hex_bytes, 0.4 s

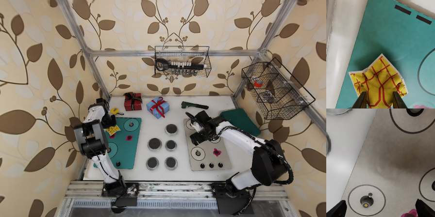R 217 785 384, -9 98 18, 89 0 46, 93. L -372 802 493, -5 99 14, 95 0 33, 34. Camera 888, -1 78 63, 100 1 0

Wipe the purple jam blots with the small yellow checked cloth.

80080080080080080000071A7A97C18168147CAFFF
